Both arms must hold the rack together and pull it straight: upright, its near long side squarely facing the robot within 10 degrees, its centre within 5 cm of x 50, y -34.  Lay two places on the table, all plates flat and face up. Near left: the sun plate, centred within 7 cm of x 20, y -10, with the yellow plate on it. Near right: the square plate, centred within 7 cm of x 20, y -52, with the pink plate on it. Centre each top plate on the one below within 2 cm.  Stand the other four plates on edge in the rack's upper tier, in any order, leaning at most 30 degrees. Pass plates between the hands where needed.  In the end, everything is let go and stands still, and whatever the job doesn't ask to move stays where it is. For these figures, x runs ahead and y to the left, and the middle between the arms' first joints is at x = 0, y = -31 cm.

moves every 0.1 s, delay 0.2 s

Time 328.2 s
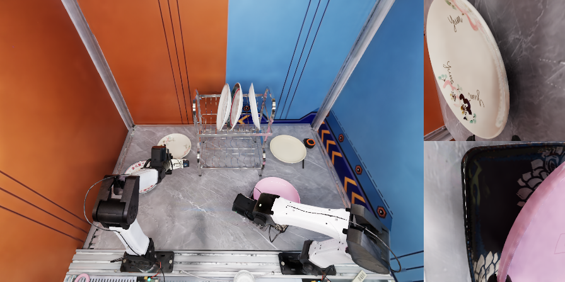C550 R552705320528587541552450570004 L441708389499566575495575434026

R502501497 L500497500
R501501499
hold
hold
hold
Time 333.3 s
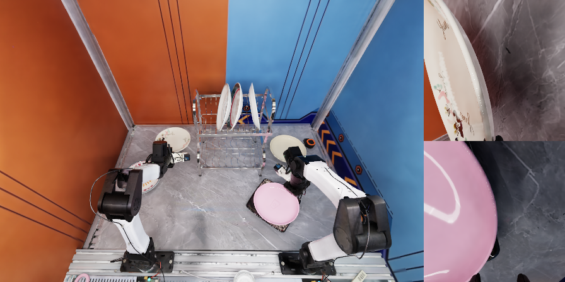C550 R593703346526596514571471564027 L442705398500559580495580441004

R506496547510481504500
R505495549511479503500
R504494552512476502500
R503494556513473500500
R502494557513472499500
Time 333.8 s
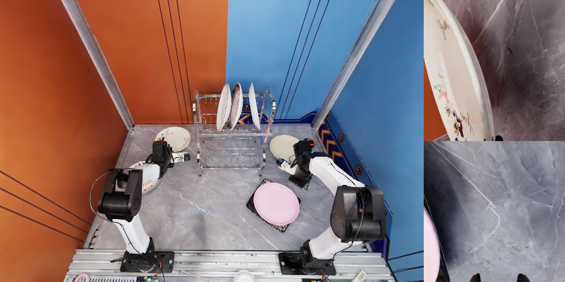C550 R598705359519595524558469575027 L442705398500559581495581441004

R499493555513471498500
R498491552513472497500
R498490542512478498500
R498489538512481498500
R498489535511483498500
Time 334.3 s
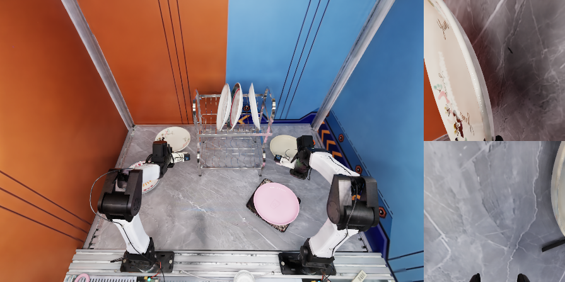C550 R600708374512592536533462586027 L442705398500559581495581441004

R498489534510485498500
R498489531510486498500
R498488526509490499500
R499489525508491500500
R499489525508491500500
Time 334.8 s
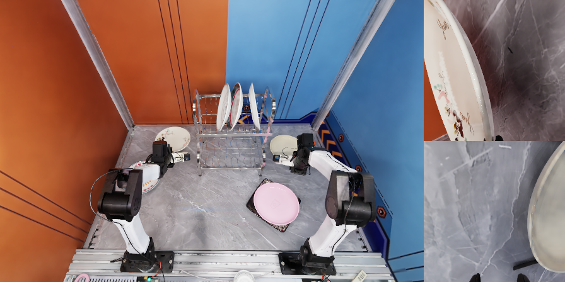C550 R600708380509590542518457588027 L442705398500559581495581441004

R499490526508491499500
R498489526509491499500
R498489523508492500500
R498488521508494501500
R498488519507496501500
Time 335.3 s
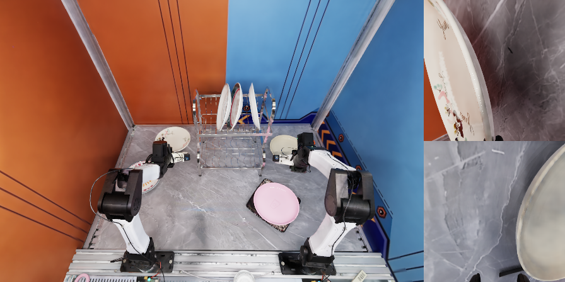C550 R600708383508589544510455589027 L442705398500559581495581441004

R499488517507497501500
R499488517506498501500
R499488516506498501500
R499490514506498501500
R499494508504499501500
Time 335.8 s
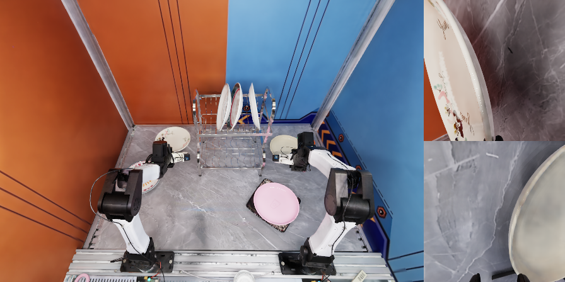C550 R600707385507588547508453588027 L442705398500559581495581441004

R500498504
hold
hold
hold
hold
